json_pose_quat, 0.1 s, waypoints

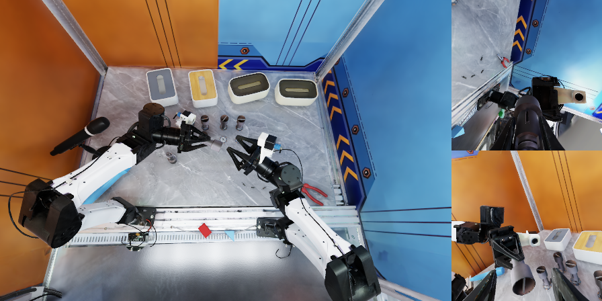R 244 -76 276, 50 85 15, 84 -43 -34, 60. L 262 24 236, 5 -97 -23, 27 -21 94, 26. Camera 15 -35 849, 34 -2 -94, 9 -99 5
{"right": {"position": [0.244, -0.076, 0.276], "rotation": [0.487, -0.612, -0.222, -0.582], "gripper": 0.060}, "left": {"position": [0.262, 0.024, 0.236], "rotation": [0.615, 0.776, 0.124, -0.063], "gripper": 0.026}}

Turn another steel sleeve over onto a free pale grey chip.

{"right": {"position": [0.233, -0.063, 0.310], "rotation": [0.533, -0.536, -0.219, -0.618]}, "left": {"position": [0.262, 0.016, 0.312], "rotation": [0.664, 0.741, 0.069, -0.072], "gripper": 0.013}}
